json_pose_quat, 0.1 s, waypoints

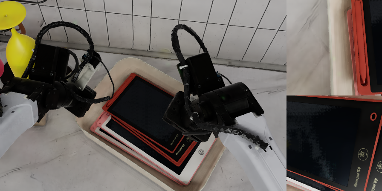R 482 -23 114, 28 26 -92, -32 -88 -34, 43. L 542 209 77, 50 -28 -82, -48 -88 1, 3. Camera 160 24 766, 50 6 -86, 13 -99 1
{"right": {"position": [0.482, -0.023, 0.114], "rotation": [0.157, -0.964, 0.182, -0.114], "gripper": 0.043}, "left": {"position": [0.542, 0.209, 0.077], "rotation": [0.078, 0.924, -0.236, 0.291], "gripper": 0.003}}

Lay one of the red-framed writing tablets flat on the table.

{"right": {"position": [0.478, -0.034, 0.054], "rotation": [0.167, -0.971, 0.168, -0.021], "gripper": 0.044}, "left": {"position": [0.542, 0.210, 0.077], "gripper": 0.000}}
